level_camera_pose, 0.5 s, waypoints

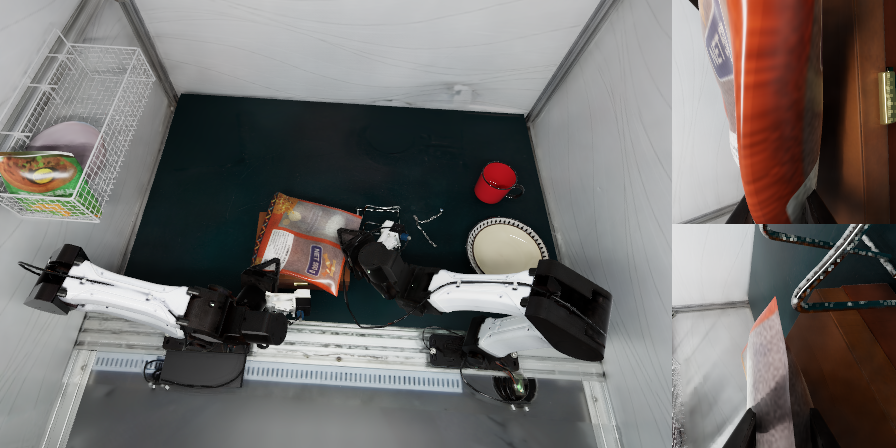R 26 787 375, -51 41 76, 24 91 -33, 30. L -128 786 300, 33 43 84, -12 90 -42, 29. Camera 927, 1 89 46, 100 -1 0
R506697344449541576524591467030 L468697325533543584488590458029

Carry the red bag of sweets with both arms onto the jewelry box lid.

R505694343446539575523592469000 L466694326531539587487592464000
